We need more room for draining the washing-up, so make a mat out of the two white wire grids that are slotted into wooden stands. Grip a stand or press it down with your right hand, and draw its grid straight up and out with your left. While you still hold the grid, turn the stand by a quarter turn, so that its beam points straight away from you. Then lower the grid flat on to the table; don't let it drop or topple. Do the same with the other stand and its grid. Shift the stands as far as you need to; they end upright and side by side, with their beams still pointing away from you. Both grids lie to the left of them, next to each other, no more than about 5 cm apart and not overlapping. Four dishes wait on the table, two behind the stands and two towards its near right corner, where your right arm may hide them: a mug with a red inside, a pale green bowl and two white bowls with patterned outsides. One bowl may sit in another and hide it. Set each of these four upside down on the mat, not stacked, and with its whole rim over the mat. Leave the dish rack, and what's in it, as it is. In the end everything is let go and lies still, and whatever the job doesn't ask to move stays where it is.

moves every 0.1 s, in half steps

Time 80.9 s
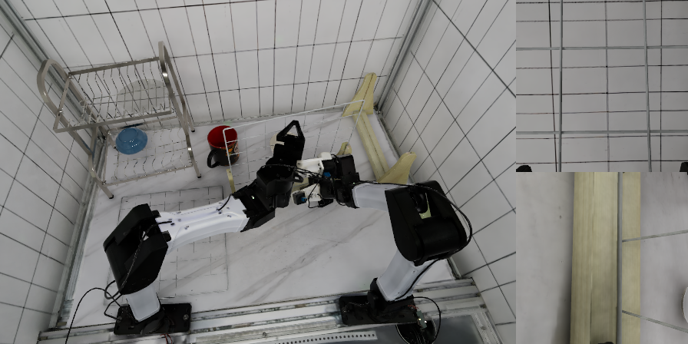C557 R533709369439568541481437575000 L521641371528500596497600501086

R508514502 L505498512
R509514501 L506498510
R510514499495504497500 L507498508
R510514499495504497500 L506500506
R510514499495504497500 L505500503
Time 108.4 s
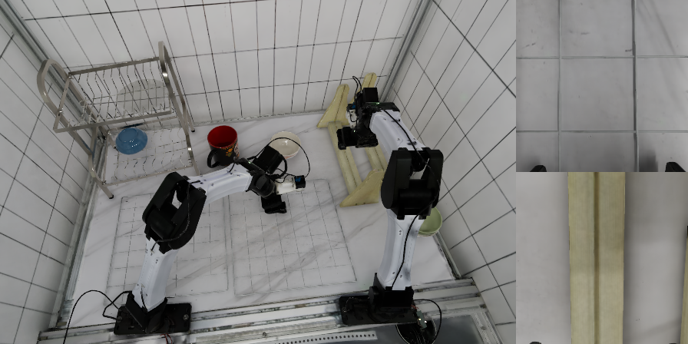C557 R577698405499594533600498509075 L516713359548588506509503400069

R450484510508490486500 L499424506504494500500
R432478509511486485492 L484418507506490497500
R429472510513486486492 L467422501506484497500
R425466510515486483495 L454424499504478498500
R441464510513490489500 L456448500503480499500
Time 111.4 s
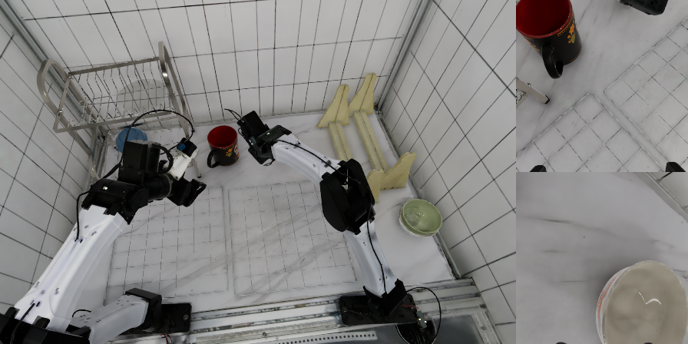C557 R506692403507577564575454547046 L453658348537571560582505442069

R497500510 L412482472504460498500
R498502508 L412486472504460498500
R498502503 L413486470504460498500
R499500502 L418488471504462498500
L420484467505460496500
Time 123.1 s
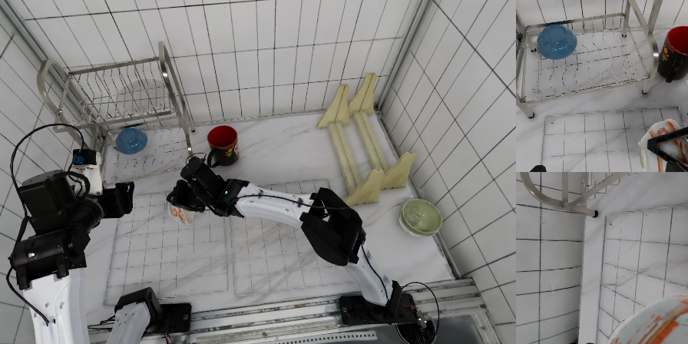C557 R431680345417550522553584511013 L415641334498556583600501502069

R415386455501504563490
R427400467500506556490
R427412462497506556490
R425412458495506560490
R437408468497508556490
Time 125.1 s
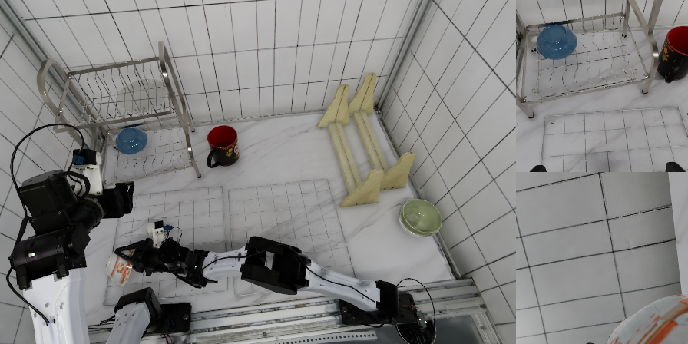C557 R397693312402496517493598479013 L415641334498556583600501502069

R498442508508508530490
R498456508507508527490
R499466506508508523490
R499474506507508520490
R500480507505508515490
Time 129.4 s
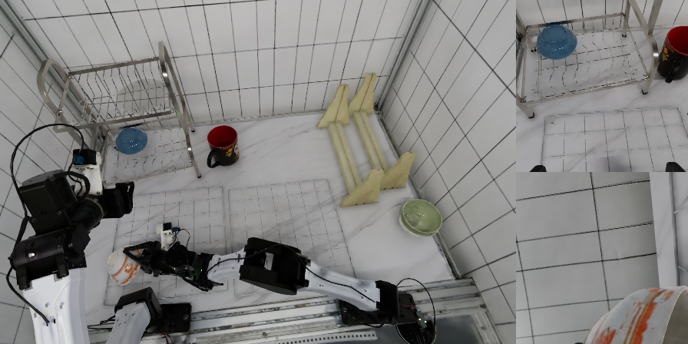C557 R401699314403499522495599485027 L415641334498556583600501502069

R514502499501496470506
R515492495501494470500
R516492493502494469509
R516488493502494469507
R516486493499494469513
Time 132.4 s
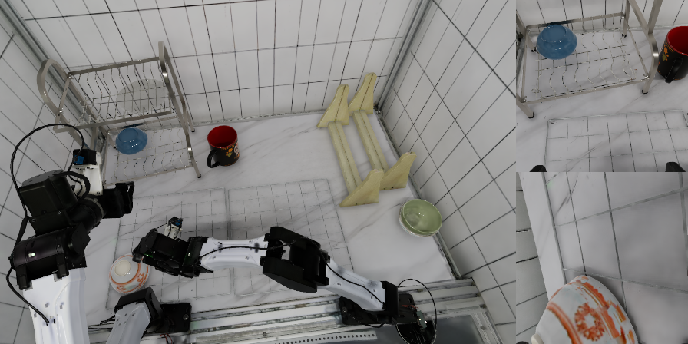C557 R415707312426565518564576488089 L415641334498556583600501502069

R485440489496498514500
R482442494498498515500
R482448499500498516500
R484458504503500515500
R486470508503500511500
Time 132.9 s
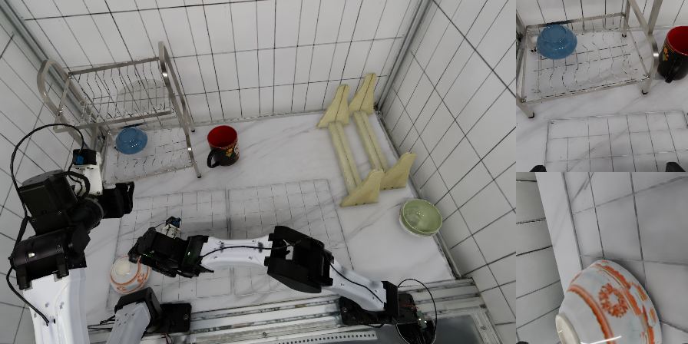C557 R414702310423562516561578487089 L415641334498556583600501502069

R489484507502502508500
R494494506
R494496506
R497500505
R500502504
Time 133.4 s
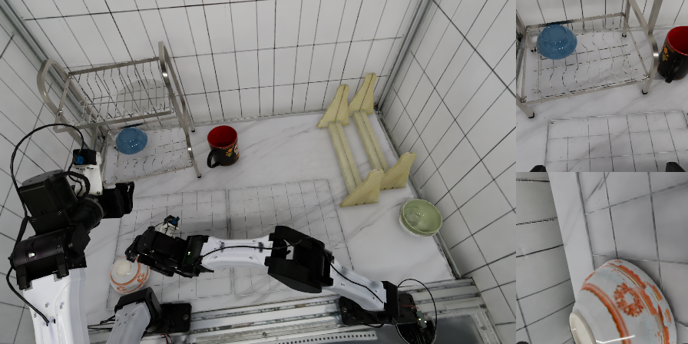C557 R412700310421560516558580488089 L415641334498556583600501502069

R500502504
R500504504
R502504504
R501504505
R501504503
R501504503
hold
R501504503
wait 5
R516510496499498490500
R531516490497498482500
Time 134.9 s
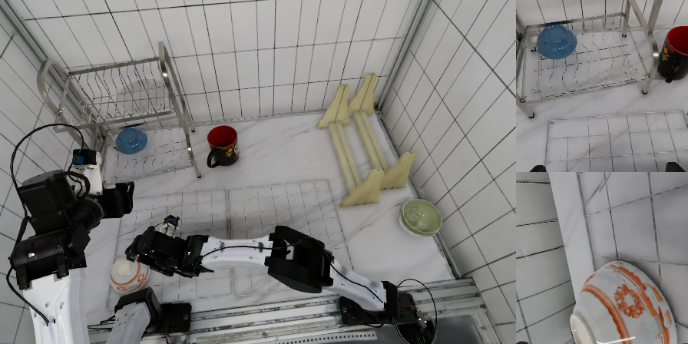C557 R413700310422560516559580487089 L415641334498556583600501502069

R556508491496496475500
R578494492498496471500
R594476501500496472500
R600464514501496475500
R602466524501496478500
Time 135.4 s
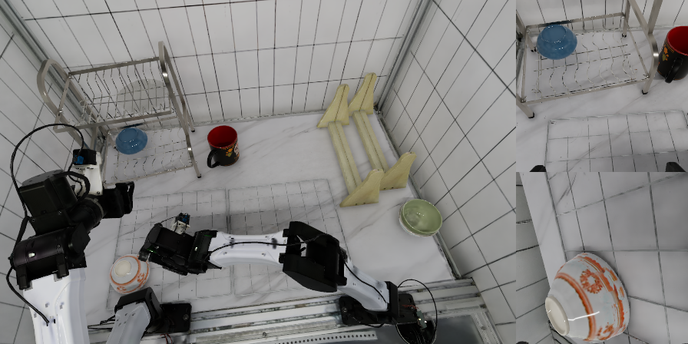C557 R425697310431570516569571487089 L415641334498556583600501502069

R578488520499496481500
R582498515498494480500
R585502510499494478500
R601498510498494476500
R582490511498494483500
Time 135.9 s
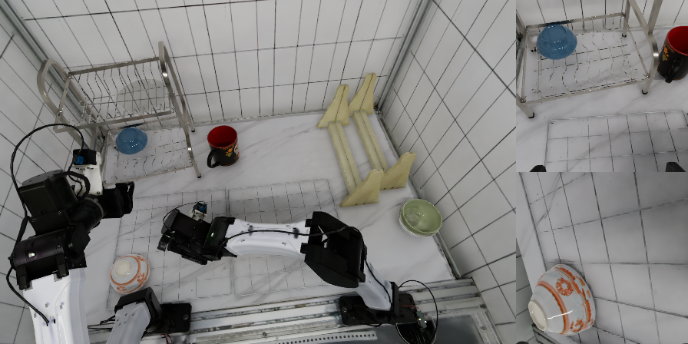C557 R439695316438577517576564487089 L415641334498556583600501502069

R583484513500494484494
R588488512498494483494
R602494511499494478500
R584496507497494482500
R585494505498494483495
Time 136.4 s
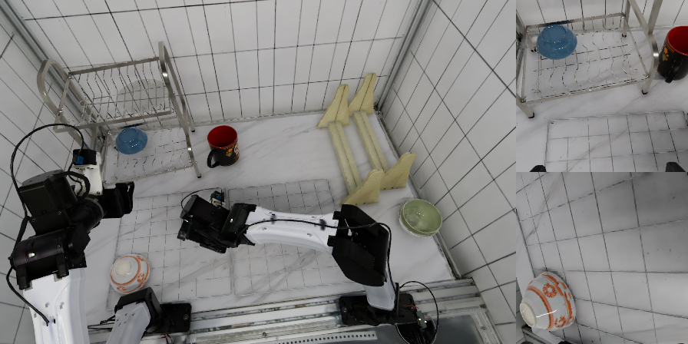C557 R453689321443580519579560487083 L415641334498556583600501502069

R589496503497494482495
R604498505496494479500
R585498505497494482500
R588496505498494483495
R592500500497492482495
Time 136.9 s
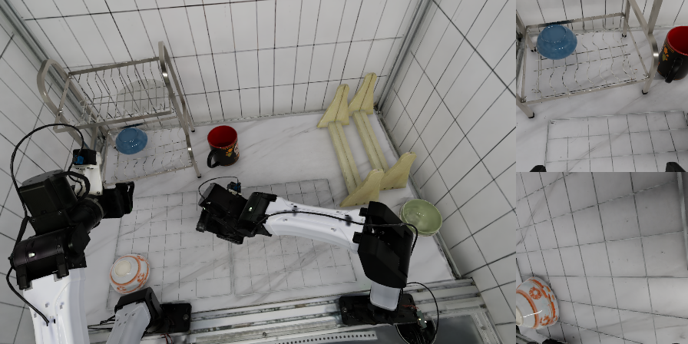C557 R466686325448583520583554488077 L415641334498556583600501502069

R606504501496494479500
R585502501496494484500
R586500499496494484495
R590504497495492481495
R605504499494494478500
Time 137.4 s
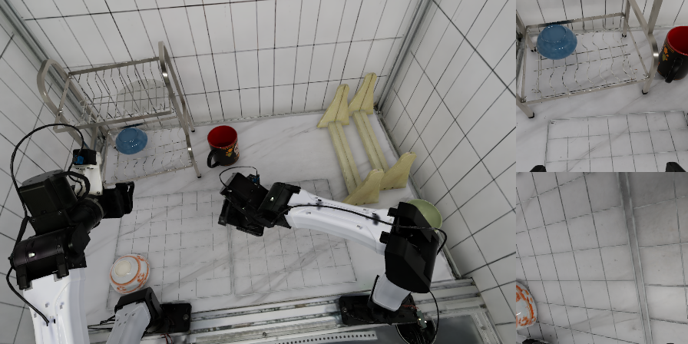C557 R481683329454586521587549488071 L415641334498556583600501502069

R586504495494494483500
R587504493496494484494
R593506492494492483494
R607506495495494481500
R586506492494494483500
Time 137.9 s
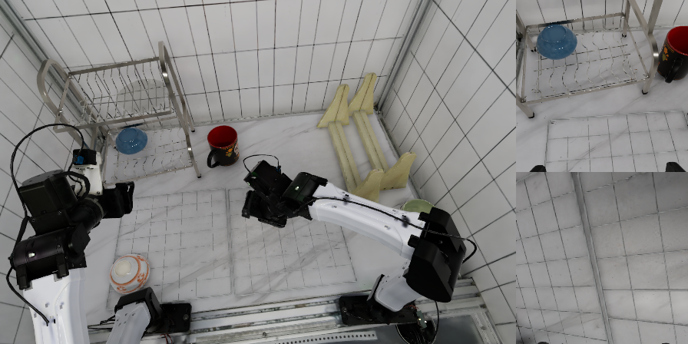C557 R496680333460589523589544488066 L415641334498556583600501502069

R583506488494492483495
R588510489494492483495
R605508491494494483500
R586508488493494484500
R581506485495492485495
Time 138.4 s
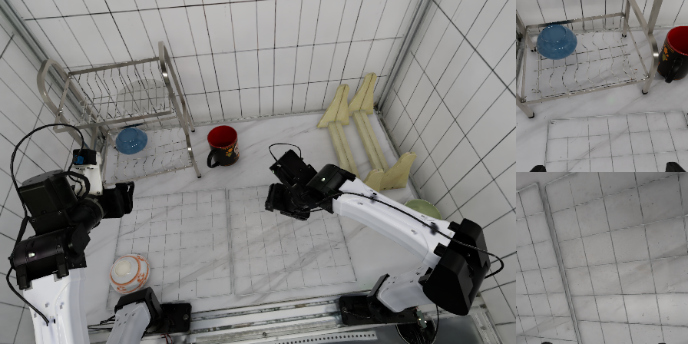C557 R510677336465590526591539488061 L415641334498556583600501502069

R583510484493492484495
R600510487492494482500
R582510486493494484500
R578510481492492486494
R584512479493492484494
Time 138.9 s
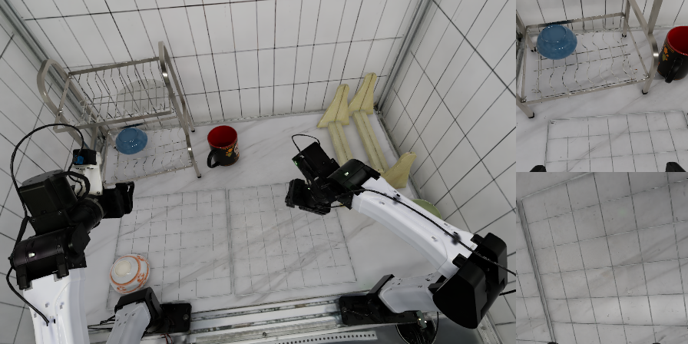C557 R524675338470591528594534489054 L415641334498556583600501502069

R598512483493494484500
R576510481492494486500
R573510478492490486495
R577514480492490486495
R593510483495492485500
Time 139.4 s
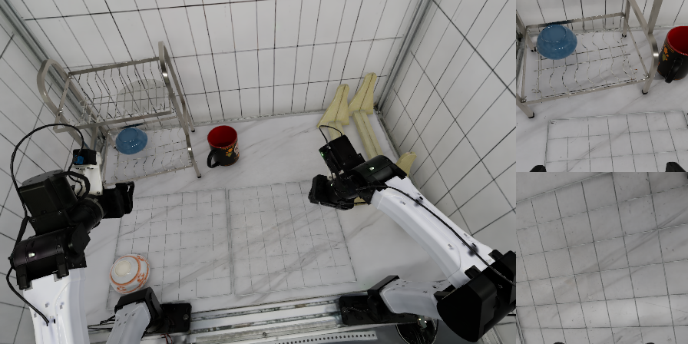C557 R540673340477592530595528488048 L415641334498556583600501502069

R570510478493492489500
R567512476493490489495
R572514479493492489495
R589512482494494487500
R566512478494492490500
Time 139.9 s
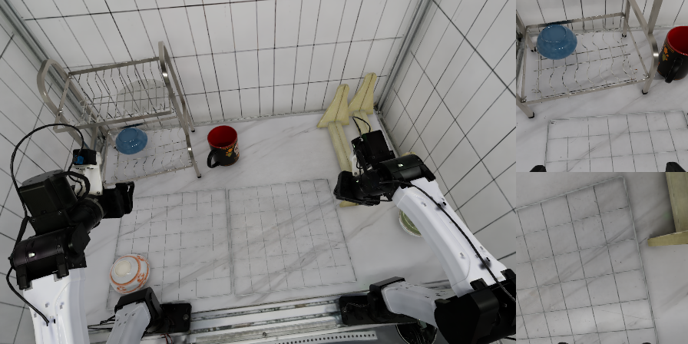C557 R556672342484593534597522486044 L415641334498556583600501502069

R561514478494490490500
R566518478494490490500
R583518481494494487500
R560518480493492492500
R555518481493490492500
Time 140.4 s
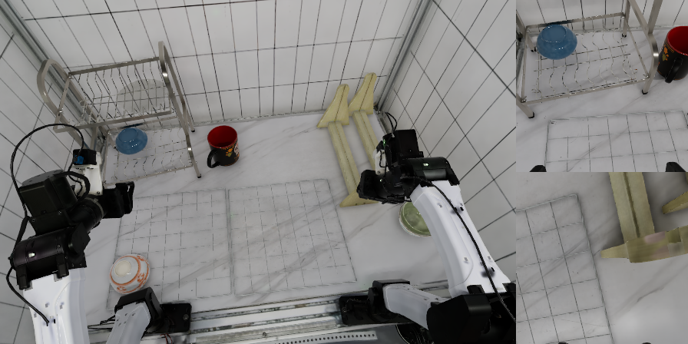C557 R571671343492592537598515486044 L415641334498556583600501502069

R563520483496490491500
R578522485497492489500
R558520488498492492500
R552522493501490491500
R558528496502490489500
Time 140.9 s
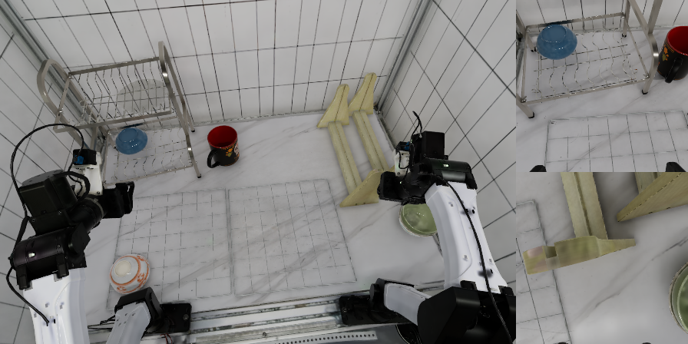C557 R586672343500592538599506485044 L415641334498556583600501502069

R573534498503494488500
R557530498502494489500
R546542497499492490500
R541554494495492493500
R542564487492494493500
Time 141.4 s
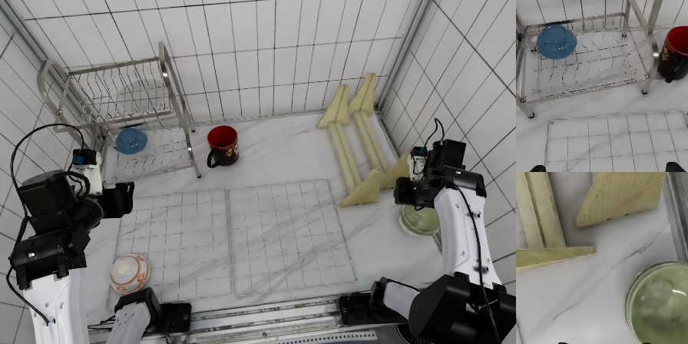C557 R599678343508591540599499484044 L415641334498556583600501502069

R538558487491496495500
R528550491493494496500
R518544492494494499500
R510544490493496500500
R503542488492496502500
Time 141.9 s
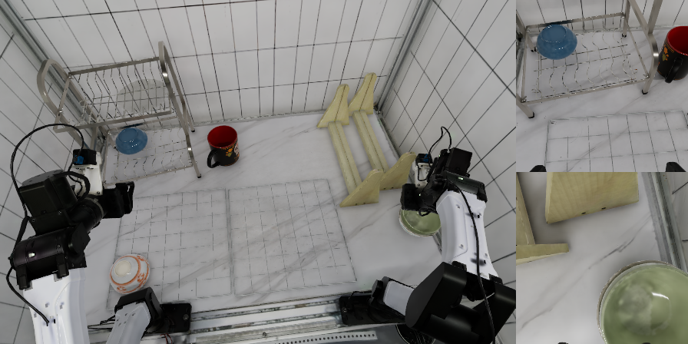C557 R605684342512591539599494484044 L415641334498556583600501502069

R501540487491496504500
R502540485491498504500
R500540484491498504500
R498542483490498506500
R497534485490498506500
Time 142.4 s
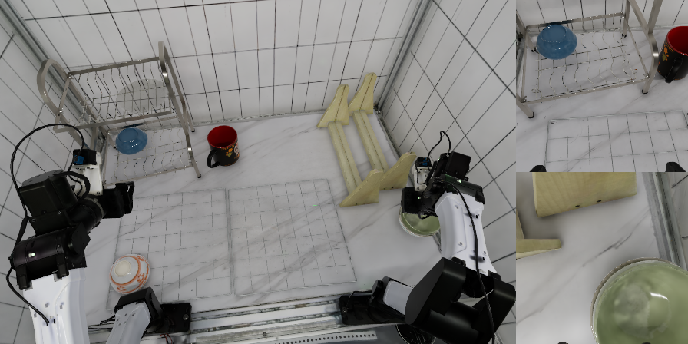C557 R606687341512592537599493485044 L415641334498556583600501502069

R495530488492498507500
R493526489493498505500
R491524488493498505500
R491524488493498505500
R489524487492498507500
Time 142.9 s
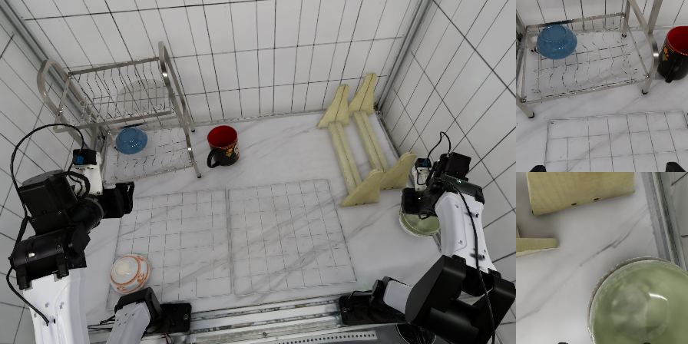C557 R607688341513592536599493485044 L415641334498556583600501502069

R491520488494498506500
R493514492495498504500
R494506494
R496502500
R496500500
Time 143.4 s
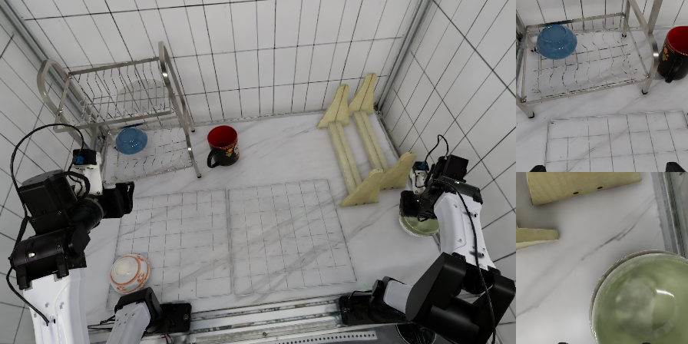C557 R606690339511593534599493486044 L415641334498556583600501502069

R497500498
hold
hold
hold
hold
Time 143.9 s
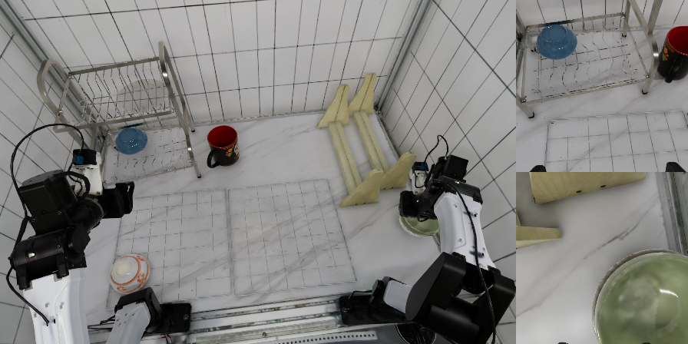C557 R606690339510594534599494486044 L415641334498556583600501502069

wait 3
R503502506503500499500
R506504513506500497500
R504518514506500497500
R504532514
R501540510
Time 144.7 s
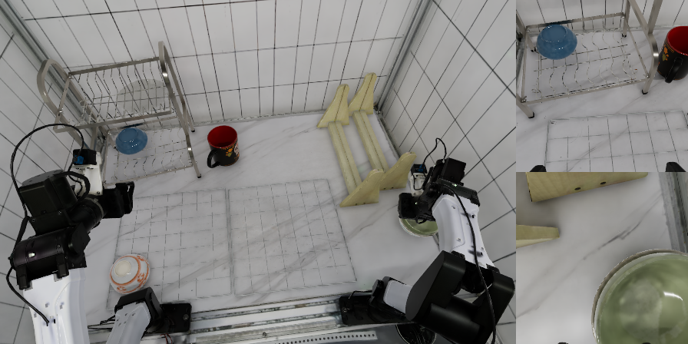C557 R606694339510593534599494486044 L415641334498556583600501502069

R501536510
R502530513504500498500
R504518514
R504516514
R502516508
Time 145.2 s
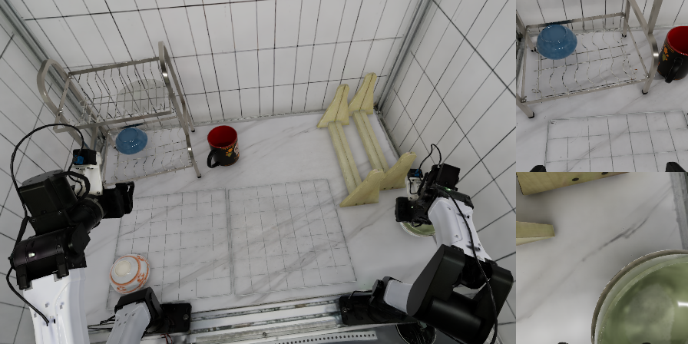C557 R606699339510594534599494486044 L415641334498556583600501502069

R501518505503500499500
R501518505
R500514507500500500500
R499514506
R499510506
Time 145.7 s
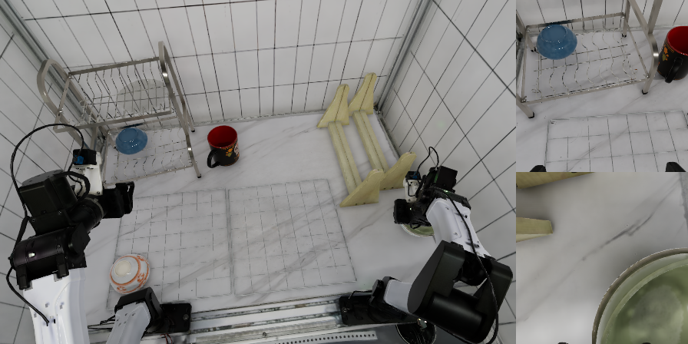C557 R606701339510594533599495486044 L415641334498556583600501502069

R501508505
R501504505
R501504505
R499504506
R499504506
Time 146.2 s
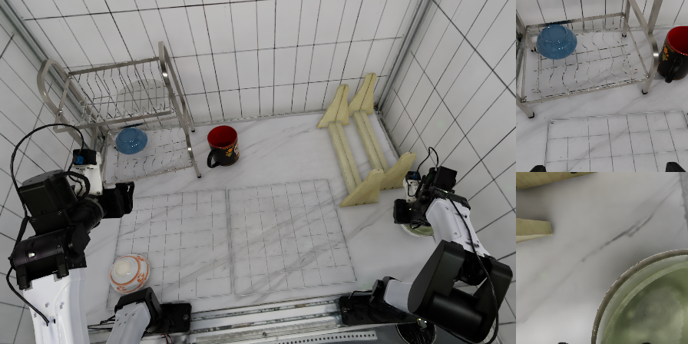C557 R606702339510594533599495486044 L415641334498556583600501502069

R500504504
hold
hold
hold
hold
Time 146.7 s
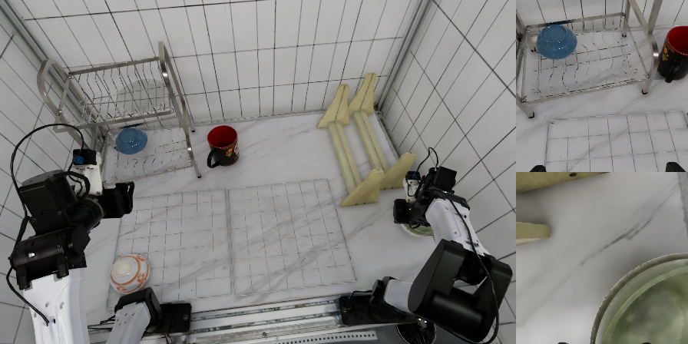C557 R606702340510593534599494486044 L415641334498556583600501502069

hold
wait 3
R501500498500500500460
R501500498500500500460
R501500498500500500477
hold
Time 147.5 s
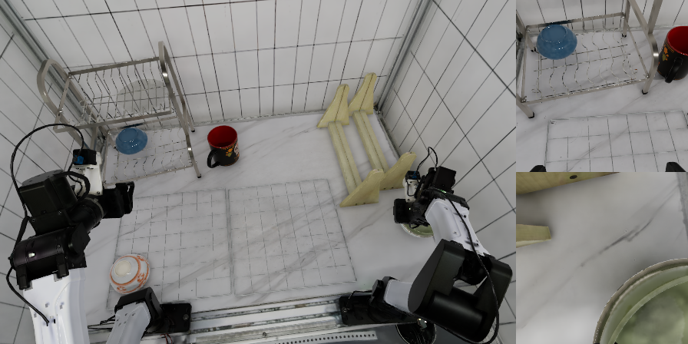C557 R606702340510593534599494486004 L415641334498556583600501502069

R499502497
hold
hold
R499502497
hold
hold
R497502498
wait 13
R494496487494500503497
R490490478490500506497
R490464481490500506497
R491438483493500505497
R495414493
